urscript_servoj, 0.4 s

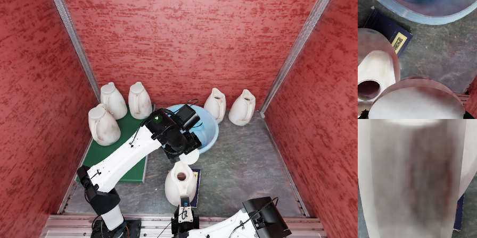R joints 104 111 77 -71 54 108, 60 24 112, 83 4 -56, 6 -100 1, 23. L joints -51 98 117 -86 6 -77, 211 9 297, 16 -37 -92, 38 -83 40, 76. Camera -125 66 867, 67 -3 -74, -2 -100 3
servoj([1.8111, 1.9409, 1.3359, -1.2392, 0.9424, 1.8920]) # right
rq_move(189) # right
servoj([-0.8872, 1.7026, 2.0364, -1.4935, 0.1051, -1.3463]) # left
rq_move(39) # left

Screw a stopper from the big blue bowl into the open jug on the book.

rq_move(255) # right
servoj([-0.9587, 1.6249, 1.9712, -1.5729, 0.0328, -1.5679]) # left
rq_move(153) # left
